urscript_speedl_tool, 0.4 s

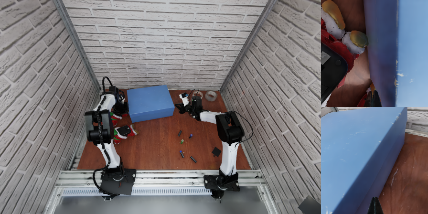R 159 793 628, -70 42 58, 70 27 66, 0. L -215 783 542, 28 93 22, 93 -32 16, 0. Camera 886, 3 79 61, 100 -4 0

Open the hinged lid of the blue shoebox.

speedl(in_tool([0.001, -0.042, 0.024, 0.03, 0.01, 0.00]), a=5) # right
rq_move(255) # right
speedl(in_tool([-0.002, 0.029, 0.016, -0.03, 0.01, 0.01]), a=5) # left
rq_move(255) # left
